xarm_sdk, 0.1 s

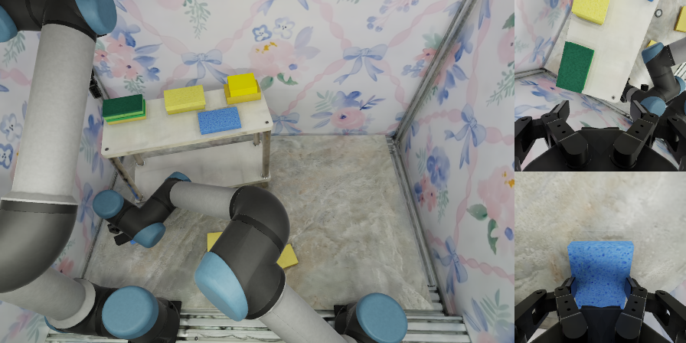R 309 426 40, 23 12 -97, -48 88 -1, 61. L 462 405 527, 0 0 -100, -85 -52 0, 85. Camera -147 -28 1034, 57 3 -82, 3 -100 -2
right.set_servo_cartesian([309.4, 425.8, 39.7, -179.4, 14.9, -151.1])
right.set_gripper_position(611)
left.set_servo_cartesian([461.7, 405.5, 527.3, 179.8, -0.1, -58.6])
left.set_gripper_position(847)

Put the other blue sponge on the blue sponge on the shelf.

right.set_servo_cartesian([309.3, 422.4, 48.0, -179.4, 14.9, -152.2])
right.set_gripper_position(512)
left.set_servo_cartesian([461.8, 405.5, 527.2, 179.9, -0.1, -58.7])
left.set_gripper_position(846)
